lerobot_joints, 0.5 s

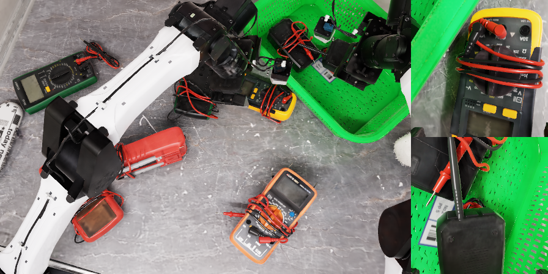R joints 9 144 138 -54 -7 -70, 594 -194 94, 46 19 -87, 88 -21 42, 80. L joints -26 148 139 -62 23 63, 489 -4 68, 11 -48 -87, -99 1 -14, 88. Camera 153 3 750, 28 7 -96, 25 -97 0
{"right_j1.pos": 8.6, "right_j2.pos": 144.3, "right_j3.pos": 137.7, "right_j4.pos": -54.1, "right_j5.pos": -6.6, "right_j6.pos": -70.3, "right_grip.pos": 90, "left_j1.pos": -25.5, "left_j2.pos": 148.1, "left_j3.pos": 139.2, "left_j4.pos": -61.7, "left_j5.pos": 23.0, "left_j6.pos": 62.8, "left_grip.pos": 100}

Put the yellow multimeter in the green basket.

{"right_j1.pos": 8.6, "right_j2.pos": 144.3, "right_j3.pos": 137.7, "right_j4.pos": -54.1, "right_j5.pos": -6.6, "right_j6.pos": -70.3, "right_grip.pos": 90, "left_j1.pos": -25.6, "left_j2.pos": 150.2, "left_j3.pos": 136.2, "left_j4.pos": -58.0, "left_j5.pos": 21.6, "left_j6.pos": 63.4, "left_grip.pos": 100}
